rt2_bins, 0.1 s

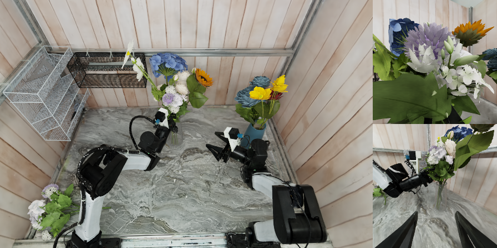R 345 -168 226, 58 82 -1, 82 -58 -2, 71. L 477 -6 275, 81 -43 39, -45 -89 -2, 12. Camera -117 -42 901, 63 -2 -77, -3 -100 0

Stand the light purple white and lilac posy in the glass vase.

0 128 128 128 128 128 128 63 129 128 126 128 129 128 236
